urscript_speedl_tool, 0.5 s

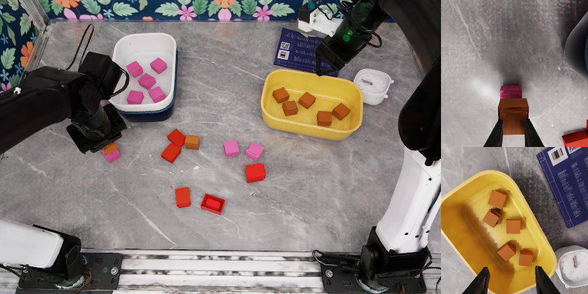R 236 540 508, -17 97 15, 70 1 72, 49. L -267 628 362, -14 97 18, 80 0 61, 24. Camera 701, -1 88 48, 100 1 0

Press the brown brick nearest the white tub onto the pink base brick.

speedl(in_tool([0.000, 0.000, 0.000, 0.00, 0.00, 0.00]), a=5) # right
rq_move(120) # right
speedl(in_tool([0.000, -0.005, 0.013, 0.00, 0.00, 0.00]), a=5) # left
rq_move(217) # left
